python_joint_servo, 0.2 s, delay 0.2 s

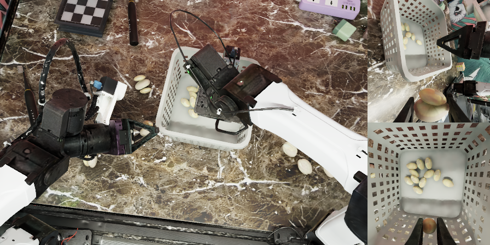R joints 43 96 76 -53 9 53, 291 -74 130, 31 9 -95, -19 -97 -15, 17. L joints -27 61 35 -13 35 -39, 218 74 168, 27 -81 -51, -26 -58 77, 40. Camera -10 -7 883, 33 0 -94, -1 -100 -1
right.servo_j([0.744, 1.674, 1.324, -0.921, 0.149, 0.926])
right.gripper.move(0.017)
left.servo_j([-0.471, 1.062, 0.604, -0.221, 0.614, -0.682])
left.gripper.move(0.040)

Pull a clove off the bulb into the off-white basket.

right.servo_j([0.697, 1.852, 1.271, -0.803, 0.062, 0.842])
right.gripper.move(0.000)
left.servo_j([-0.484, 1.062, 0.573, -0.173, 0.588, 0.160])
left.gripper.move(0.000)
